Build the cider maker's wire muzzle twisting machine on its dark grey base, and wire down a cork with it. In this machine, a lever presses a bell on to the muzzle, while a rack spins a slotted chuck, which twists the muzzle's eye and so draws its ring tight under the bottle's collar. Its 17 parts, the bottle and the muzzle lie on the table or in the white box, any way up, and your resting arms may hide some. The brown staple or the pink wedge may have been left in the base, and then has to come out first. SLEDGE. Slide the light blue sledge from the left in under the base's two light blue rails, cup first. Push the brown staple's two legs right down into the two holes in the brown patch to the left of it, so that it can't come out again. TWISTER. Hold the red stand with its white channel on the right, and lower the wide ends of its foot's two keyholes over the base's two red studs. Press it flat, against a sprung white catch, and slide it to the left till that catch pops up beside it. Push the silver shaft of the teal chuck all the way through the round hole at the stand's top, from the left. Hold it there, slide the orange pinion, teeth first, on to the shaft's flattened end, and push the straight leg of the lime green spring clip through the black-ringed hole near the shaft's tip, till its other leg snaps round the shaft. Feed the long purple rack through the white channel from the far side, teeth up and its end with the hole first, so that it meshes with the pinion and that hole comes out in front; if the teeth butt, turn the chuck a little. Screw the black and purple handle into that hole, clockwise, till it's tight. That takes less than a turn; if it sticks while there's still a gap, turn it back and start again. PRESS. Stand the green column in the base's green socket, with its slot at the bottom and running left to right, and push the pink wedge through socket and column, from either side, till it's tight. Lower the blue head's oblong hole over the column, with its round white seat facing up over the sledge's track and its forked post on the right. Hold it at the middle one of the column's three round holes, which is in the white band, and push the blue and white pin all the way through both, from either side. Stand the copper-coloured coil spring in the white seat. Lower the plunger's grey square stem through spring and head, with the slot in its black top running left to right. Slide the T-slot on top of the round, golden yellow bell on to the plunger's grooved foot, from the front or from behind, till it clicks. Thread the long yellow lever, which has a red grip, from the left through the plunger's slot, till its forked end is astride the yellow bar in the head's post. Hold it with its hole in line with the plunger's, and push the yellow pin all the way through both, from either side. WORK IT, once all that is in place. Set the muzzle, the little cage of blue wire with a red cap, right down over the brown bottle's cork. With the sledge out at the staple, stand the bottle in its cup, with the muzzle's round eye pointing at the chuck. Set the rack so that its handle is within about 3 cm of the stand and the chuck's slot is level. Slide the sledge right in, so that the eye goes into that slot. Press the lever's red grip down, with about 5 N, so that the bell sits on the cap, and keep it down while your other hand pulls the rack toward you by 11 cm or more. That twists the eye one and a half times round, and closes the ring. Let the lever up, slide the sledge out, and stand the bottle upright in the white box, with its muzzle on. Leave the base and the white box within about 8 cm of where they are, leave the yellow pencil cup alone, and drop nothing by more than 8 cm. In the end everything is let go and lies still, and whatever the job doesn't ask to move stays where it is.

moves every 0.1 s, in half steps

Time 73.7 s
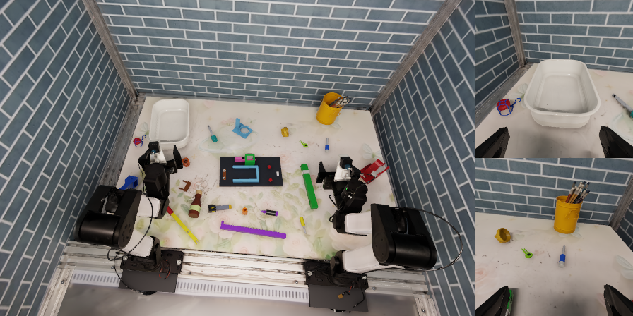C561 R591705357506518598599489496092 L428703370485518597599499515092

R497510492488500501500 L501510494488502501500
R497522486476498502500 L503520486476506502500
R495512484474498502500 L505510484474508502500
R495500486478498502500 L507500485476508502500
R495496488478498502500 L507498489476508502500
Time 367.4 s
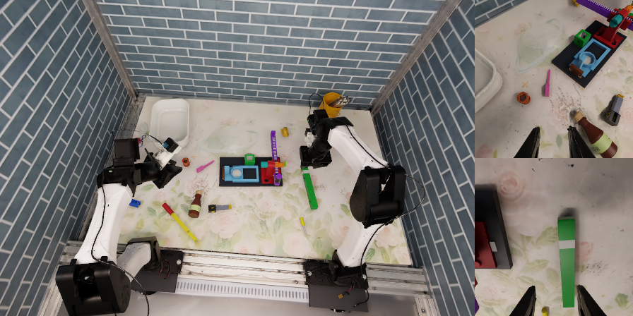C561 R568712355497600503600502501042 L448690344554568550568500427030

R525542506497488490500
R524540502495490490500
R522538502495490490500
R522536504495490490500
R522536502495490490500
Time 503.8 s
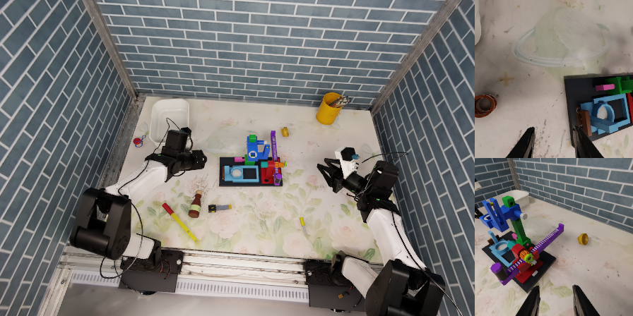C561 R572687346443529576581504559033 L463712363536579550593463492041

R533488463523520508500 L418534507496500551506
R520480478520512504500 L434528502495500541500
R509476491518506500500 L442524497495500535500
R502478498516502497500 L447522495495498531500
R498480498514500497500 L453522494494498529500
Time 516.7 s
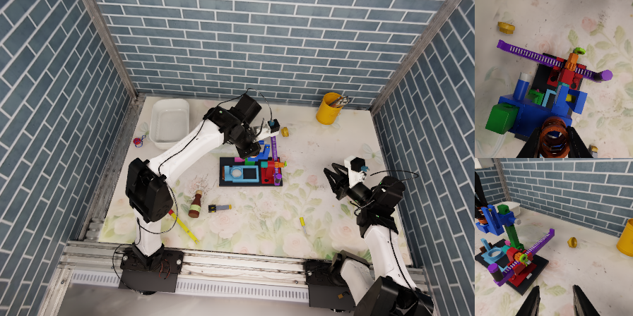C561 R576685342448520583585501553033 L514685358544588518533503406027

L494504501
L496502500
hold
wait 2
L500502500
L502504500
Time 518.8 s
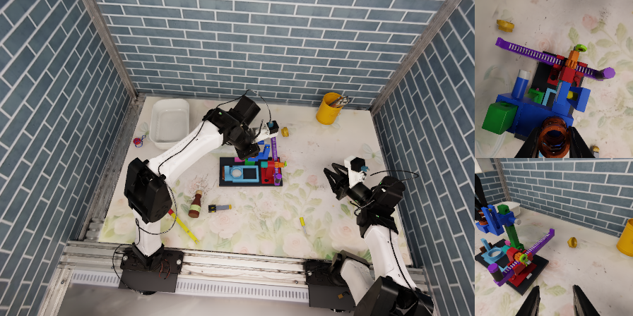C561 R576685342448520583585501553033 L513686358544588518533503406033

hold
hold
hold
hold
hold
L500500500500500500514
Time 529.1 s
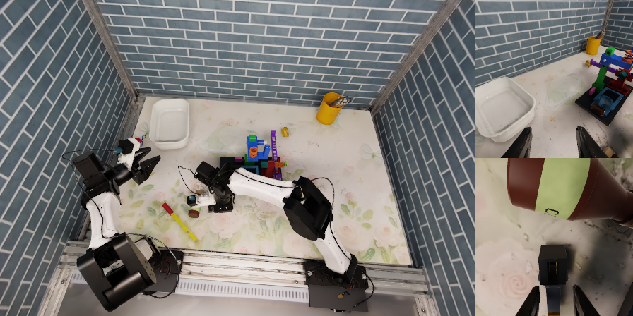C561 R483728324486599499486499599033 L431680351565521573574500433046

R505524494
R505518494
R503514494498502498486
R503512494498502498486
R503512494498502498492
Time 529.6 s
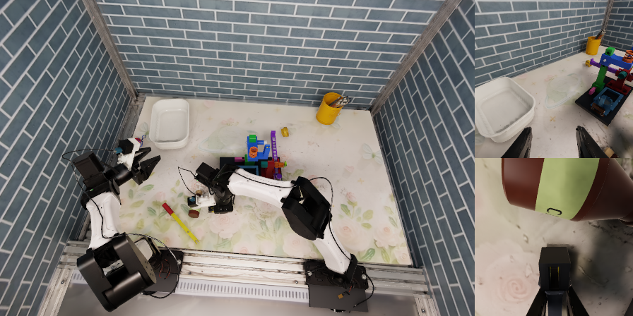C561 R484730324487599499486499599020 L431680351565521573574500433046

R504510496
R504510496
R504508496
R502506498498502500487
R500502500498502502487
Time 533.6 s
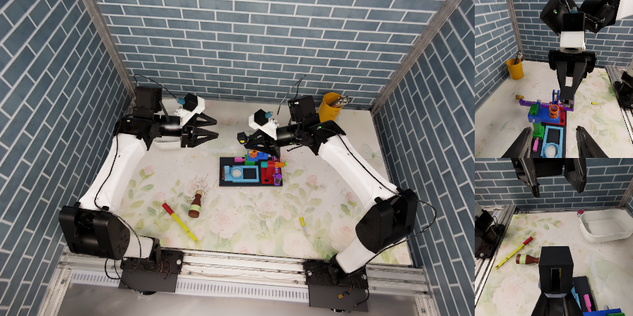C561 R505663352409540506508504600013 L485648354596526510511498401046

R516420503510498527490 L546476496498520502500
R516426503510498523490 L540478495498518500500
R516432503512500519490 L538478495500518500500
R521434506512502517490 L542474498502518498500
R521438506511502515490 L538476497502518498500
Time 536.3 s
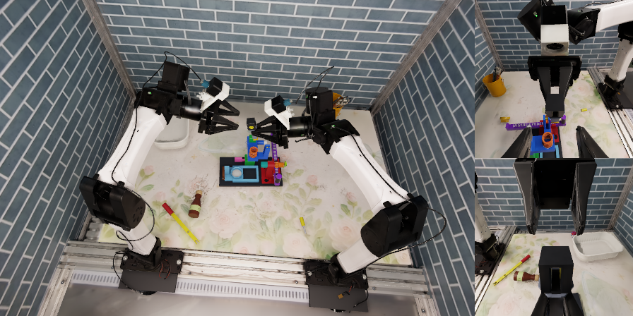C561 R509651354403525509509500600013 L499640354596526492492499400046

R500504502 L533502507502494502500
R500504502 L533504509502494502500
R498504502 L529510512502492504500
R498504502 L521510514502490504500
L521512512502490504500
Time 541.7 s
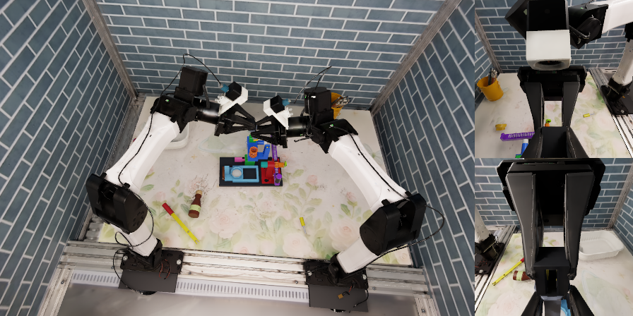C561 R509652355404525509509501600026 L510642353596527492491499400022

R501500492
R515498489498496500500 L505528510503490516490
R527496484 L512554519507482532490
R549486484 L520570522507480540490
R561474485502498502500 L524582524506480544490
R573476486508508503500 L520580522503482540490
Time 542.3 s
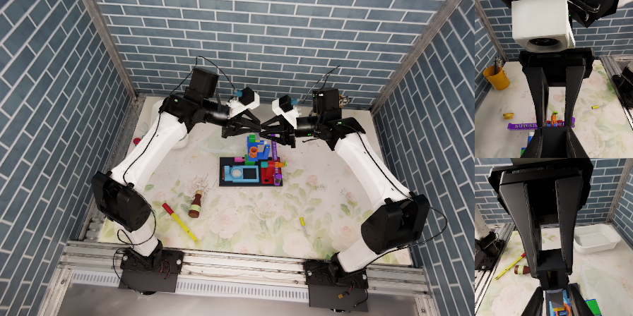C561 R515653356404527510511504599026 L514647355592539499497504400022

R577482485514518505500 L516576519503484534490
R576500475514526505500 L505568516502488526490
R574516475512532505500 L499562512502492518490
R549512490510526503500 L493552509499494512490
R552518495508528503500 L491554507497496510490
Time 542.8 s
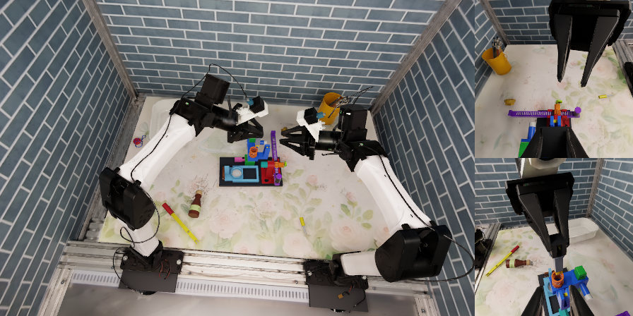C561 R532656353407524528529500596026 L517657357586551504502505400022

R556522499508530503500 L491544507499496506490
R562532493506532501500 L491538507
R565528490508534501500 L491530507
R565526490510536501500 L490516505
R565528490508534501500 L492510505
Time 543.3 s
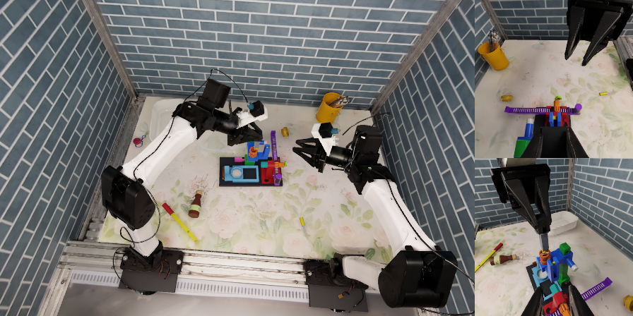C561 R545665350415523547548500588026 L517662357585552504502504400022

R567532490506536501500 L492510503
R568534492506536501500 L492510503
R563536490504534502500 L490512501
R565536490506534501500 L492510501
R569536490506534499500 L494504499
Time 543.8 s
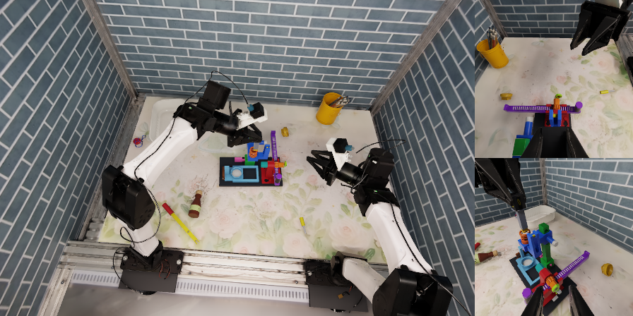C561 R559674347427521565566501575026 L516664357585553504503503400022

R563534488506532499500 L496496498
R557530491506530499500 L498492498
R547524492506526499500 L498492498
R544522494504522500500 L498494498
R536516495504518500500
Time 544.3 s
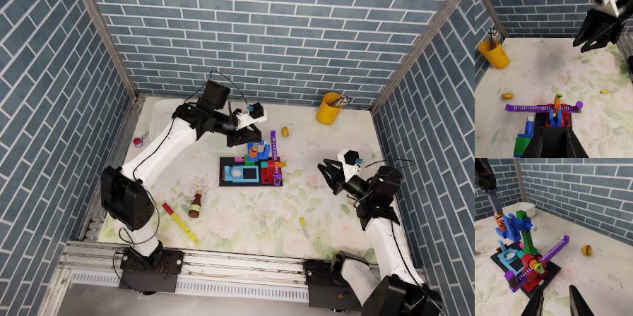C561 R569681344439521577578501562026 L516663357585553505503504400022

R528514496504516500500
R522514496504514498500
R520510496502512498500
R520508498502510498500
R520510496502510500500
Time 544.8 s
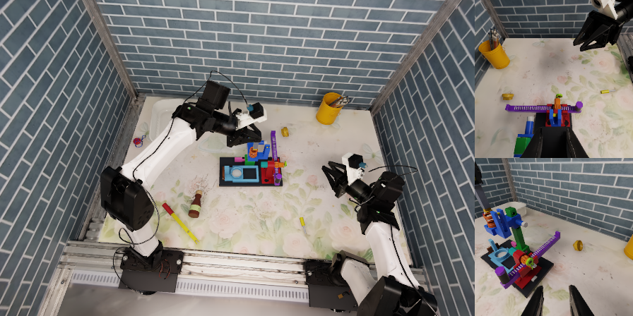C561 R574683343444520581582501557026 L516663357585553505503505400022

R518514494502510500500
R516514495502510500500
R510504497502508498500
R508500499504506498500
R506498499
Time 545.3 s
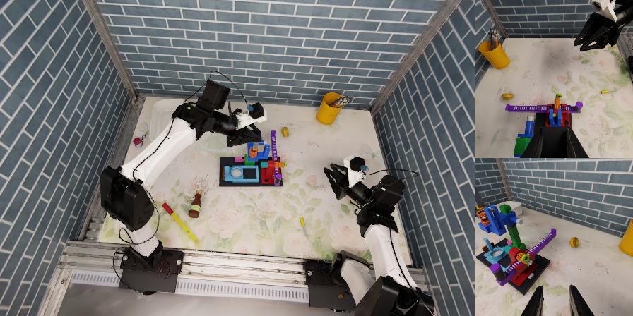C561 R576685342447520583584501554026 L516663357585553505503505400022

R504500500
R504502500
R504502500
hold
hold
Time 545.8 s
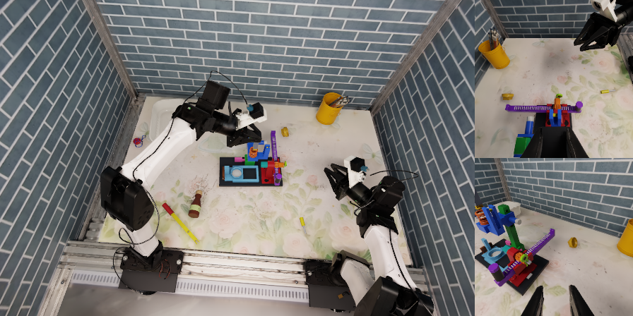C561 R576685342448520583585501553026 L516663357585553505503505400022

hold
hold
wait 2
L500502500498502502490
L500504500
L500506500
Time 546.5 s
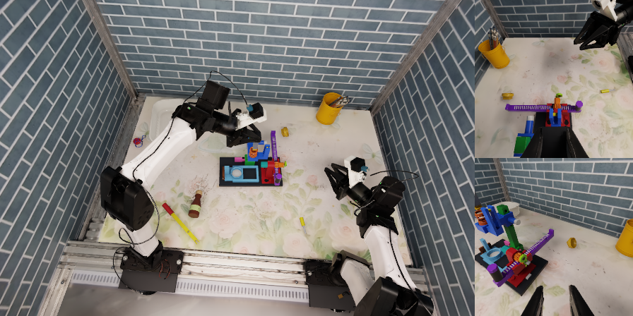C561 R576685342449520584585500552026 L516663357585553505503505400022

L500508500
L502508500
L502508500
L502508500
L502508500
L502508500
L502508500
L502506500
L502506500
L502506500
L502506500
hold
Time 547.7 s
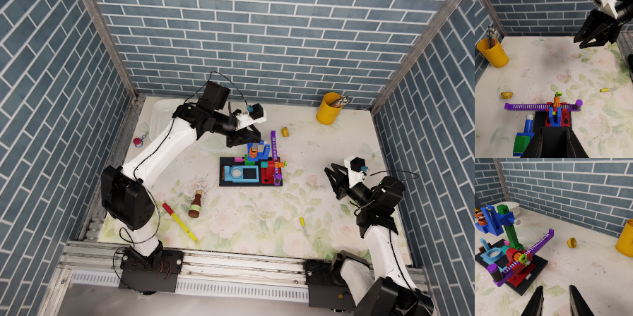C561 R576685342449520584585500552026 L516664357584554504502504400022

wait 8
L500500500
L500502500498500500490
L500504502
L500504502
L500506502
L500506502
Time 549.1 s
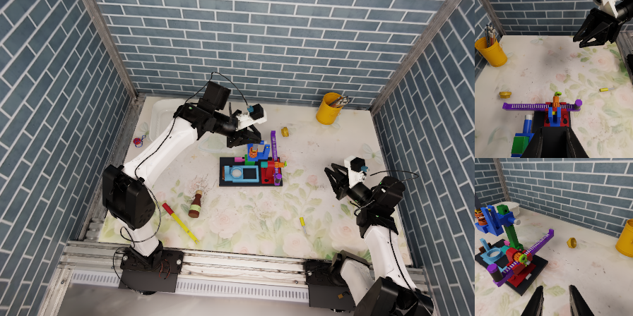C561 R576685342449520584585500552026 L516665357584554503502503400022

L498506502
L498506502
L498506502
L498506502
L498506502
L498506502
L498504502
L500504502
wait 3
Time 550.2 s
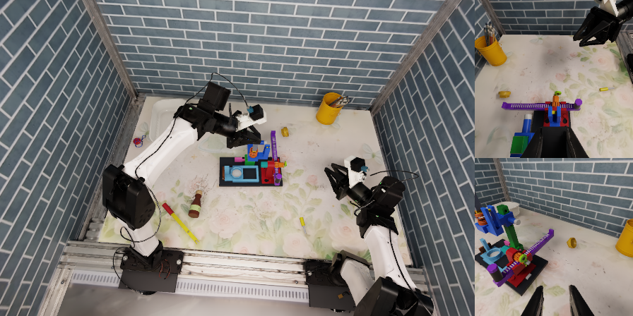C561 R576685342449520584585500552026 L516666357584554503502503400022

hold
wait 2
L500506502502498500490
L500512504504498498490
L500520504
L500516504
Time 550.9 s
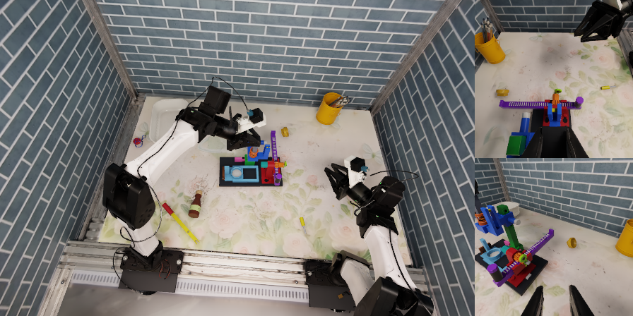C561 R576685342449520584585500552026 L516670357584554503502502400022

L500510504506500497490
L500508502506500497490
L498512502
L498518500
L498526500
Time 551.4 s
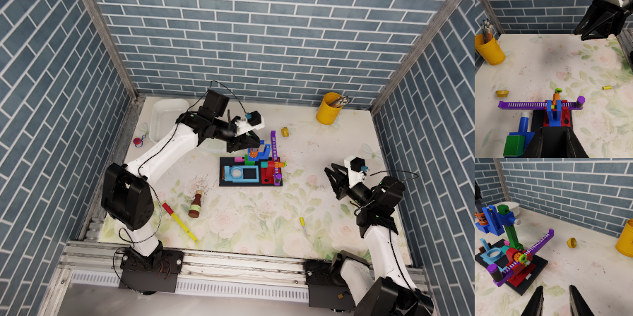C561 R576685342449520584585500552026 L516672357586552503501504400022

L500532500
L500538502501496506490
L498542504499496508490
L497548506497494510490
L497554508497494512490
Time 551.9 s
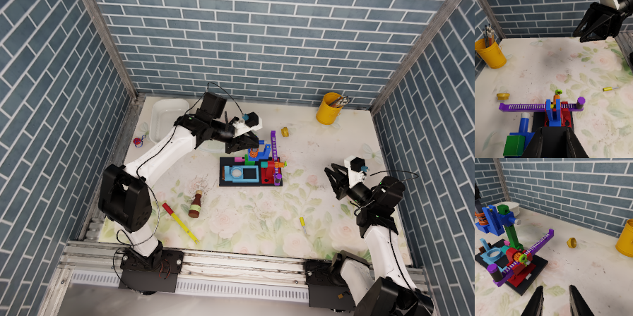C561 R576685342449520584585500552026 L515672357587549503501505400022

L497558508495494512490
L499556506495494514490
L499556506495494514490
L499556506495494514490
L501556506495494514490
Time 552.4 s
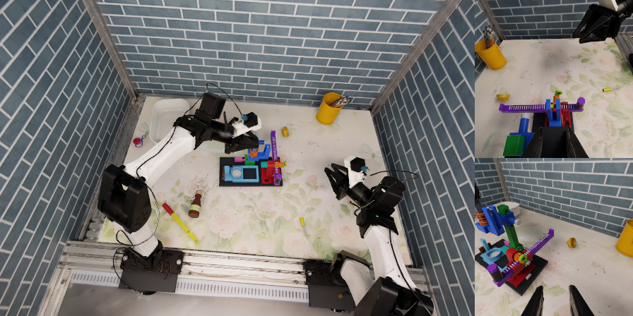C561 R576685342449520584585500552026 L515672357588548503500505400022

L501556506495494516490
L501556506495494516490
L501556506495494516490
L501556506495494516490
L501556506495494516490
L501556506495494516490
L499556506495494516490
L501556506495494516490
L501556506495494516490
L500500500500500500490
hold
hold
L504504498
L502502498
L500500500
L496500502
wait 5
L502502498496498504490
L502506496495496508490
L502504500493494513490
L502504502493492515490
L506498503493492513490
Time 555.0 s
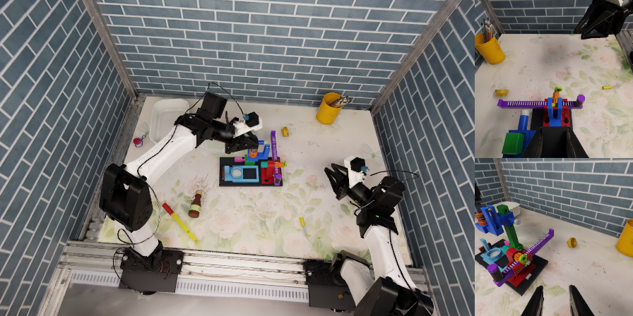C561 R576685342449520584585500552026 L515673357586552503502503400022

L504496502493492513490
L504494504493492513490
L504494504493490513490
L504494504495492510490
L506494501495492508490
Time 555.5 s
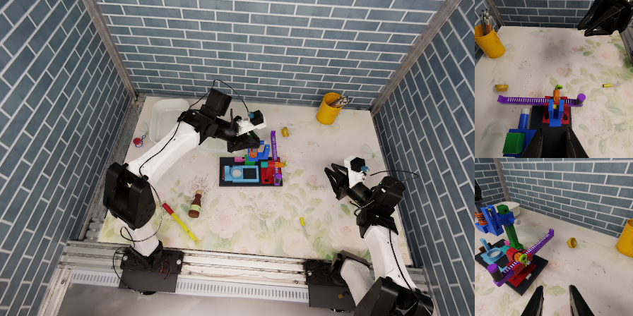C561 R576685342449520584585500552026 L516673358582557504504501400022

L503496506498494504490
L501498506
L501502506
L500506504500498500490
L498508504
L498512504
L498514504
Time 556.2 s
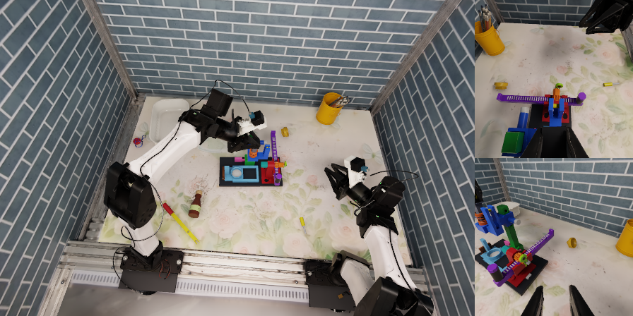C561 R576685342449520584585500552026 L516674358581558504505500400022

L500514502
L500510502
L500510500
L498506502
L498506502
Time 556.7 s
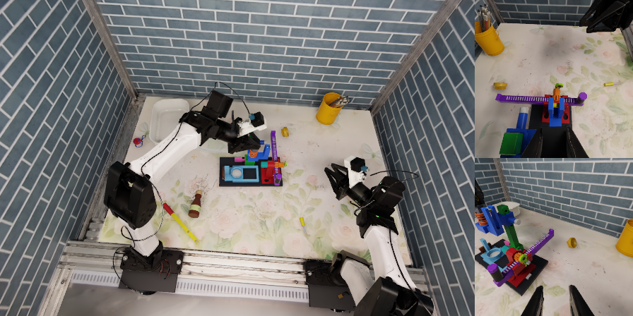C561 R576685342449520584585500552026 L516675358582557504505500400022

L498504502
L498504500
hold
hold
hold
hold
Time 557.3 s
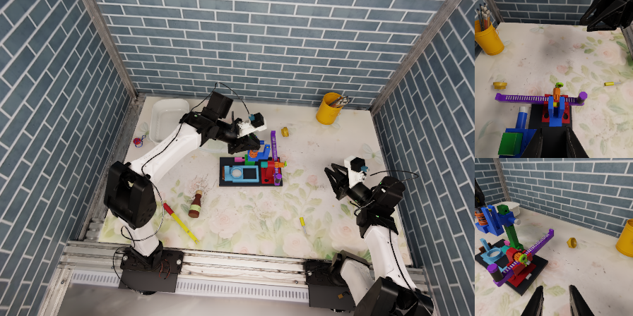C561 R576685342449520584585500552026 L516676358582557504505500400022

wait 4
L498498500504502496490
L498498500505502494490
L500502498505504494490
L502506498
L502510500
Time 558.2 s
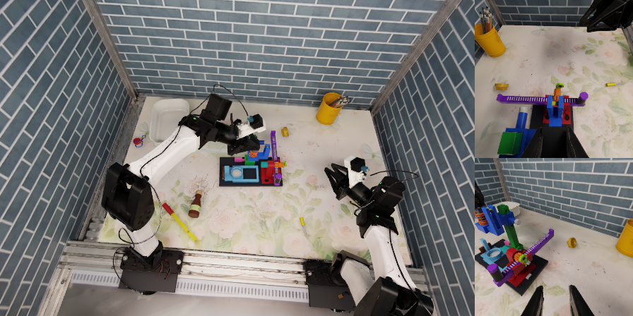C561 R576685342449520584585500552026 L516676357583556506505503400022

L500512500
L500516500
L500518500
L500524500
L498528500
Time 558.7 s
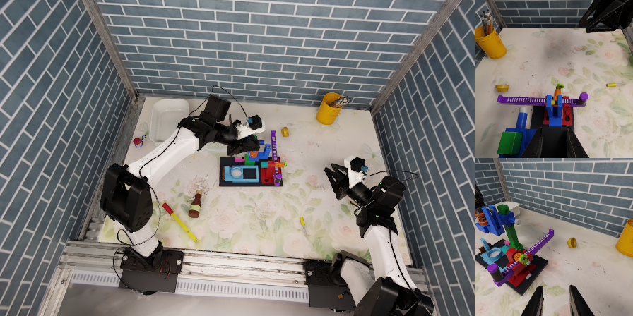C561 R576685342449520584585500552026 L516676357584554506505504400022

L498528500
L500526500
L500526500496504502490
L500526500496504502490
L500526500496504502490
L500526500496504502490
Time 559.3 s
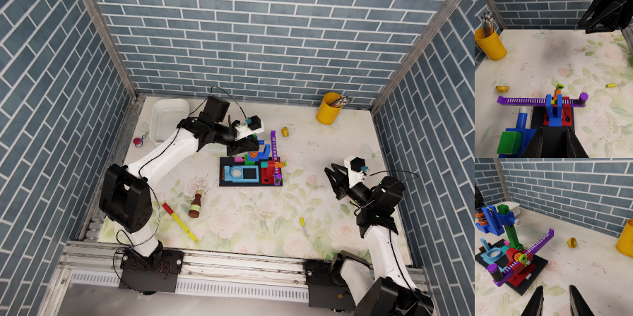C561 R576685342449520584585500552026 L516676357584553506504504400022

L500526500496504504490
L502526502494502505490
L500524502494500505490
L500518500494500505490
hold
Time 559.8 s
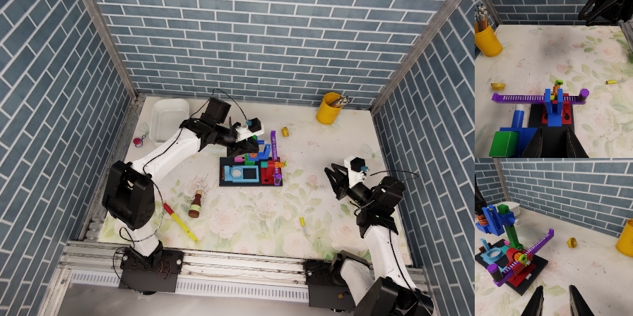C561 R576685342449520584585500552026 L516680358584555504503503400022

L500494498
L500494498
L500494498
L498494498
L498496498
L498496498
hold
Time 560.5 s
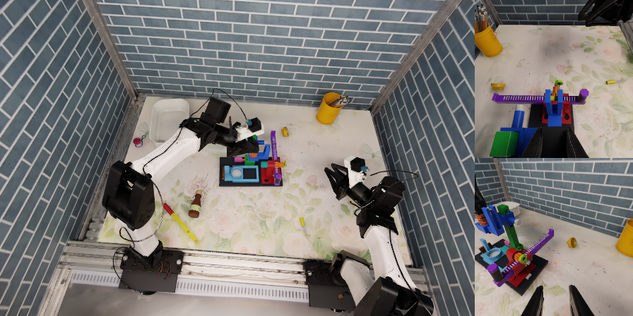C561 R576685342449520584585500552026 L516680357584555504503502400022

hold
hold
R500510518487508509500 L500498500
R501518536475516518500
R499526552466524525500 L500498500500500500514
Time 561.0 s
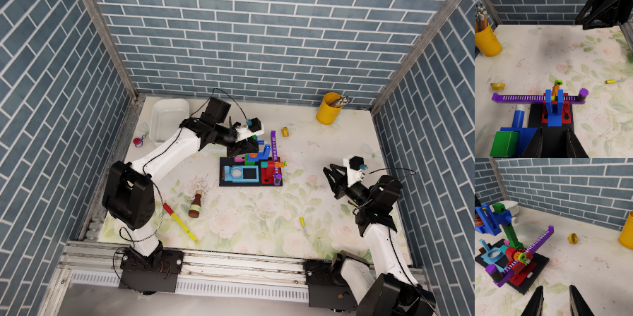C561 R576689344450524583586509550026 L515680357583555503503502400023

R499518562462526527500 L500498500500500500505
R502514568462530527506 L502498502502500498517
R502510572462530527506 L506490505505502494511
R498516570460530530506 L506488503505502494508
R496520569458530530500 L506490501505504494500
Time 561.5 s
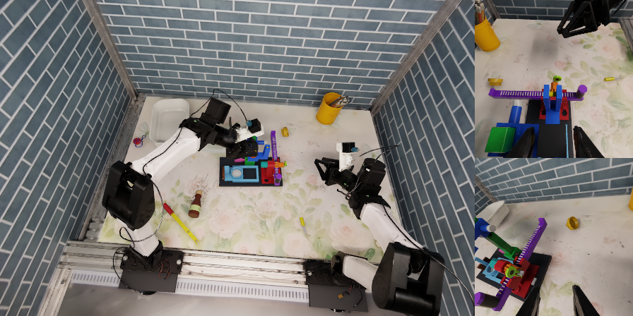C561 R573696355455539580588536532033 L515681357582557503503500400041

R496520567458530530500 L494484499504504496500
R496520567458530530500 L481478494502506496500
R494522565458530530500 L467464495501504494500
R492524565458528530500 L455446496501504490500
R489524563458528530506 L454436498498496480500
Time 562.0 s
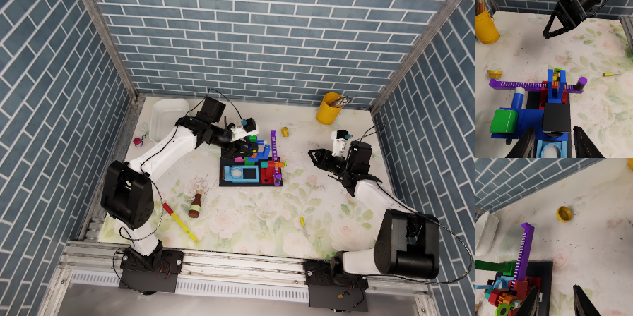C561 R571703366458553574582557506035 L509682358581559503505497400041

R487524563456528530506 L457428496493492470500
R487526561456526530506 L463442491485486463500
R485526562454526528500 L467462491476482460500
R485530558454526528500 L469478495470480460500
R481530556454526528500 L472478498470478458500
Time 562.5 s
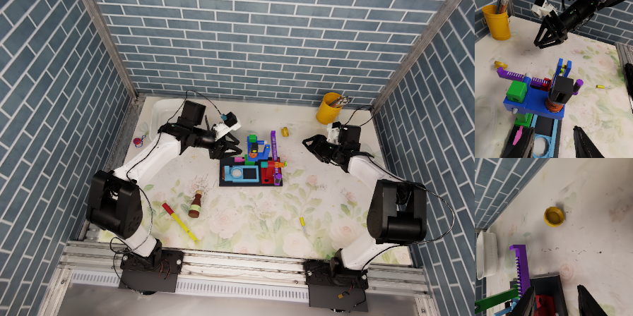C561 R568709378457564564569569477042 L500681357588547507519479404041

R481532554452526530500 L472472498472478458500
R481534554452526530500 L470468499474478458500
R481532554452524528506 L470464499478480458500
R478532552452522528506 L470466501478480460500
R474528552454520528506 L472468498481480462500
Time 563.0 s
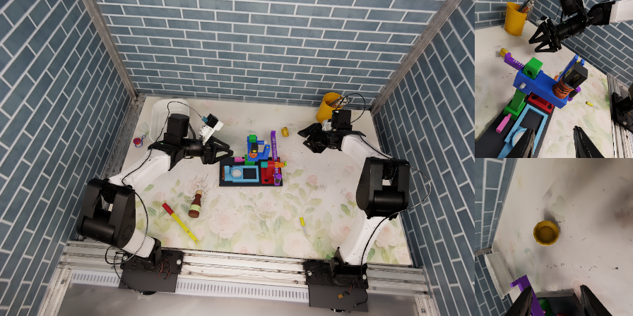C561 R566714391454572552551569449048 L493685357593533515530452418041

R474528548456518528500 L472468498483482463500
R474528542460516528500 L470466499483482463500
R475528538462516525500 L468466499485482465500
R475526534468514521500 L468468499485480465500
R477522534471512519500 L468468499485480467500
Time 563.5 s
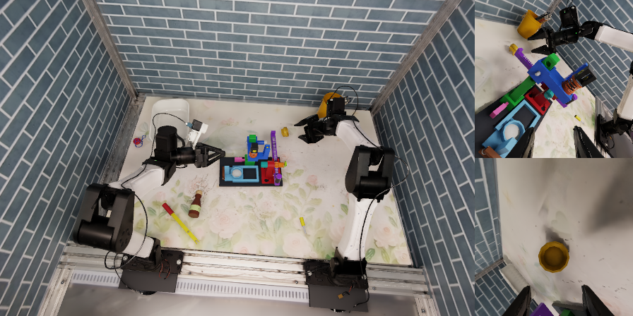C561 R564718402449574543534564431050 L486688356594522525533431436041

R479516518479506514500 L468468499485480465500
R482510504485502509500 L466468499483478465500
R483508491488500505500 L464472497483478465500
R486504495494500503500 L462474499481476466500
R486502499 L458478502481474468500
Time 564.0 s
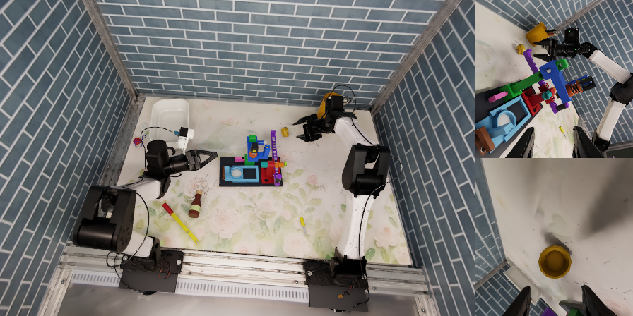C561 R563720403447575540530560426050 L480690355592512537527413458041

R488502501 L456486504479472470500
R488502501 L458494504477472472500
R492502503 L462496503480474474500
R496502502 L470492503486480479500
L474490504492482483500
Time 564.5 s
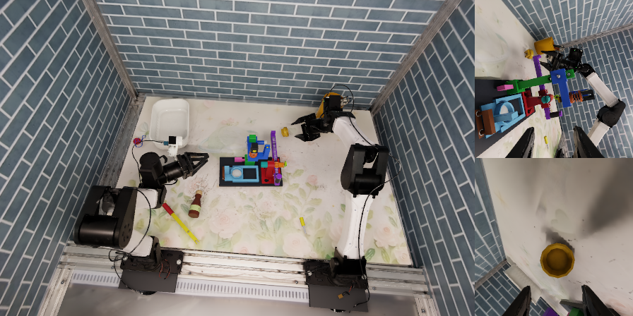C561 R561720403446575539530560426050 L473693354587507548519404481041

L476488504495484484500
L476492502495486486500
L480492502497488490500
L480490500499488490500
L482492500499488492500
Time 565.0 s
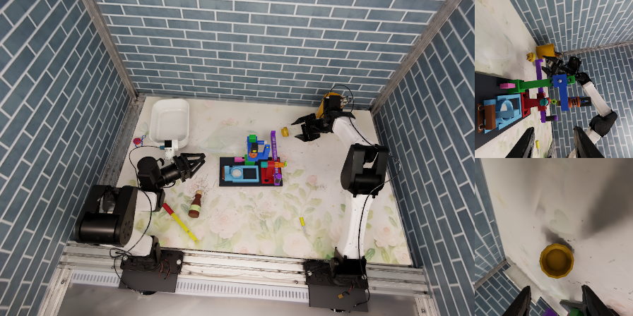C561 R561720403446575539530560426050 L470694354584506554513401491041

L480496498499488492500
L484492499501490494500
L488488501506494495500
L492484501510496497500
L494484501510496499500
